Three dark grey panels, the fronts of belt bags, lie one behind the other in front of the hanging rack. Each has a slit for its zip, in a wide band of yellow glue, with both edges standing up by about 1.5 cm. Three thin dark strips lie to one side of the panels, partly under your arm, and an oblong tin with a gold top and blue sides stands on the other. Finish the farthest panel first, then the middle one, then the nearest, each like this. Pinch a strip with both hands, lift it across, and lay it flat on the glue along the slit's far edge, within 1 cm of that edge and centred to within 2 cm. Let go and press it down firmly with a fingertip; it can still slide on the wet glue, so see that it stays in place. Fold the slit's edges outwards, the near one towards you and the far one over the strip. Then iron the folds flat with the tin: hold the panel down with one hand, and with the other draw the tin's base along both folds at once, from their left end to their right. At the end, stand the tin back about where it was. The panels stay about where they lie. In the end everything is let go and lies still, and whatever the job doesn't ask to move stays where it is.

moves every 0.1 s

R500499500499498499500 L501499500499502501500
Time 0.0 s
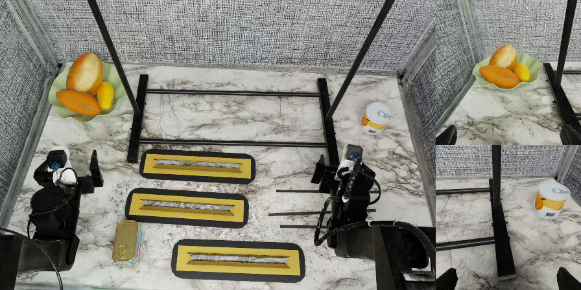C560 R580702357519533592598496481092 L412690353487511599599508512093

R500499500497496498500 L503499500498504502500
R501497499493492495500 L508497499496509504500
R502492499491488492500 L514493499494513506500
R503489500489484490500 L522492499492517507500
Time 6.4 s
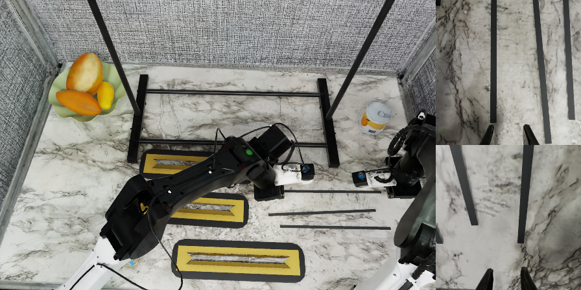C560 R612712340506600499499501600024 L542714338551586499500499400024

hold
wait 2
R500502502 L501500504
R499504505 L500501506
R499509510 L500504511
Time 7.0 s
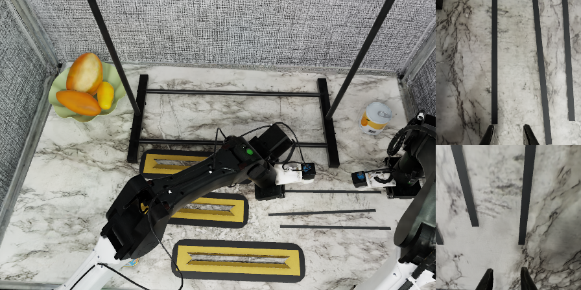C560 R612713340506600498499502600024 L543714338552586499499499400024

R498512515 L498509514500499500500
R500513515 L497514514
R502512514503501499500 L495516512
R503511511504502499500 L497515508
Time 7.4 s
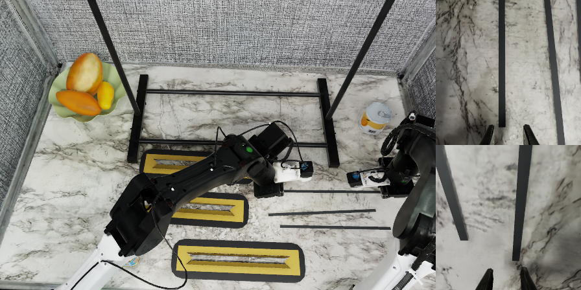C560 R611717342505600496497504600024 L543717341551586499500499400024

R503510509503502499500 L499513506
R502509506503502499500 L500511505
R501510504 L499514504
R501511503 L497517503
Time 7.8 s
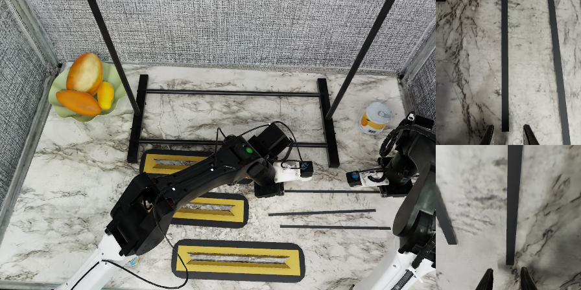C560 R611720343506600498498502600024 L543718342552585500500500400024

R501511502 L496518503
R500511502 L496518502
R500509502 L497516503
R500507502 L497512503
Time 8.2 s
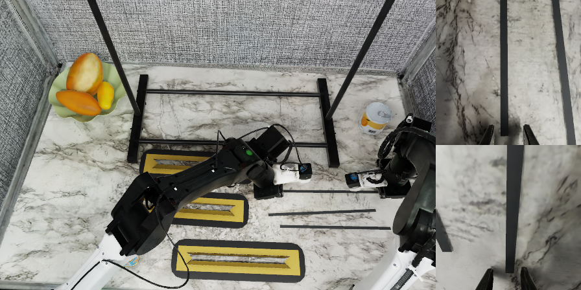C560 R611721343506600498498502600024 L543721342552586499500499400024

R500505502 L497510503
R500505502 L497509503
R500504501 L496509502
R500504501 L496509502
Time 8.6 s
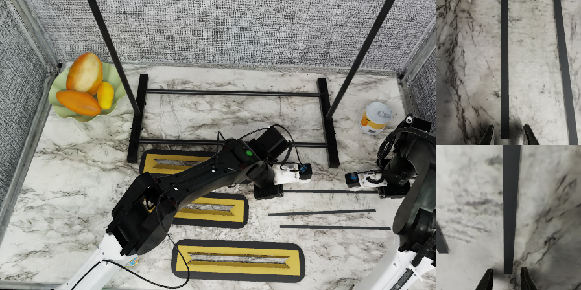C560 R612722343506600499498501600024 L543722342552585499500499400024

R500504501 L496508502
R500503501 L498505503
R500503501 L499503502
R500503501 L499503501
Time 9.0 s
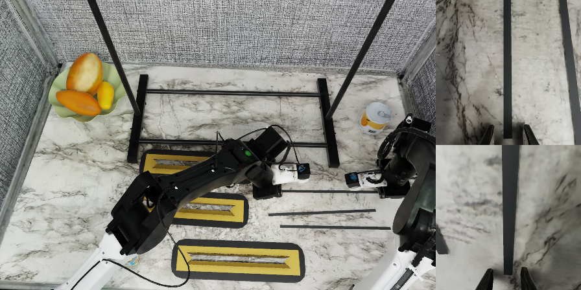C560 R612722343506600499499501600024 L543723342552585500500499400024

R500503501 L499503500
R500503501 L498503499
R500503501 L498503499
R500503501 L498503499
R500503501 L498503499
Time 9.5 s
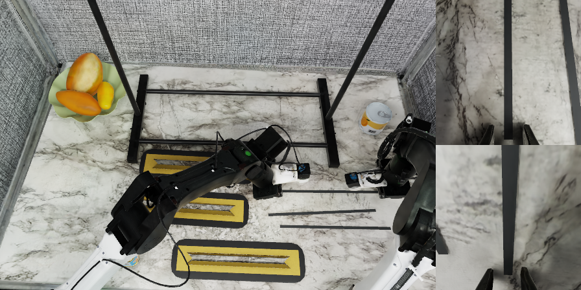C560 R612722343506600499499501600024 L543723343552585500500500400024

R500503501 L498503499
R500503501 L498502499
R500503501 L498502499
R500503501 L498502499
R500503501 L498502499
R500503501 L498502499
R500503501 L498502499
R500503501 L498502499
R500503501 L498502499
R500503501 L498502499
R500503501 L498502499
R500503501500500500495 L498502499500499501495
R500503501500500500495 L498502499500499501495
R500503500500500500495 L499502499500499501495
R500503499500500500495 L499502498499500502495
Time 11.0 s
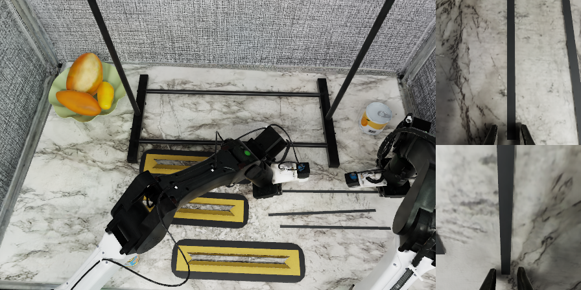C560 R612722344507600500499500600018 L543723343553585500501500400017

R500503499500500500495 L499502497499500502495
R499503498499501500495 L499502497499500502495
R499503497499501501495 L499501497499500501495
R499503496499501501495 L499502497499500501495
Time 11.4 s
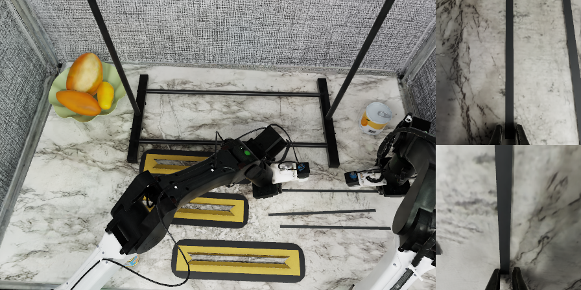C560 R612722345507600501499500600010 L543723343553585500501500400009

R499503496499500501495 L499501497500500501495
R499503496498500501495 L499502497499500501495
R499503496498500501495 L499502497499500501495
R499503496498500501495 L499502497499500501495
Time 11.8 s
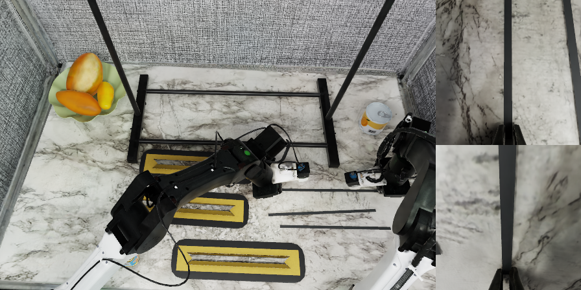C560 R612722345507600501499500600007 L543723343553585500501500400006

R499503496498500501495 L499502497499500501495
R499503496498500501508 L499501497499500501508
R499502496 L499502497
R499503496 L499502498
R499503496 L498501498
R499503496 L498501499
R499503496 L498502498
R499502496 L498501498
R499502496 L498502498
R499502496 L498502499
R499499497 L499498499
R499496498499500500500 L499495499
R495485500 L495484500
